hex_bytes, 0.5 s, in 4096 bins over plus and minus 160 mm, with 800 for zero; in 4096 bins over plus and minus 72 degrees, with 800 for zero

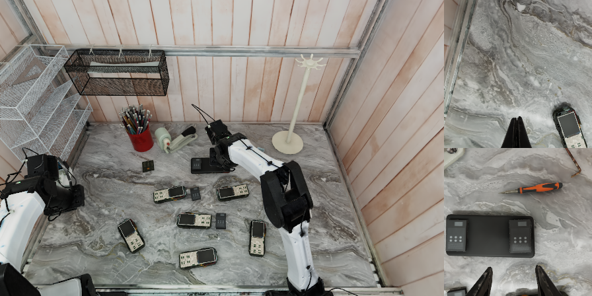R 5 785 588, -6 89 45, 100 4 5, 48. L -459 729 379, -11 93 35, 95 0 30, 0. Camera 870, 0 77 64, 100 0 0

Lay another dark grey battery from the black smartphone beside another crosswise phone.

8F88619AF7F17BC7EF7CA800800800800800800FFF
